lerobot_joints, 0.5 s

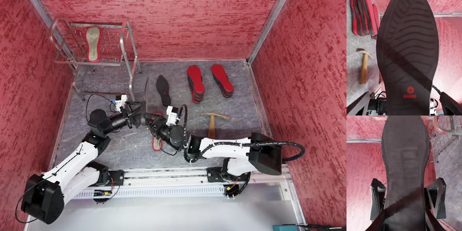R joints 71 77 38 38 23 91, 199 69 263, 67 74 -2, -1 -2 -100, 49. L joints -24 53 23 31 40 -89, 240 84 259, 45 -89 -1, -1 -1 100, 95. Camera -148 -24 955, 46 -2 -89, -4 -100 1
{"right_j1.pos": 71.1, "right_j2.pos": 77.4, "right_j3.pos": 37.6, "right_j4.pos": 38.1, "right_j5.pos": 22.7, "right_j6.pos": 91.4, "right_grip.pos": 52, "left_j1.pos": -24.0, "left_j2.pos": 53.3, "left_j3.pos": 22.7, "left_j4.pos": 30.7, "left_j5.pos": 40.5, "left_j6.pos": -89.0, "left_grip.pos": 99}

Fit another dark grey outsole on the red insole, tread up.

{"right_j1.pos": 71.1, "right_j2.pos": 77.4, "right_j3.pos": 37.6, "right_j4.pos": 38.1, "right_j5.pos": 22.7, "right_j6.pos": 91.4, "right_grip.pos": 36, "left_j1.pos": -24.1, "left_j2.pos": 53.5, "left_j3.pos": 22.9, "left_j4.pos": 31.0, "left_j5.pos": 40.4, "left_j6.pos": -88.6, "left_grip.pos": 96}
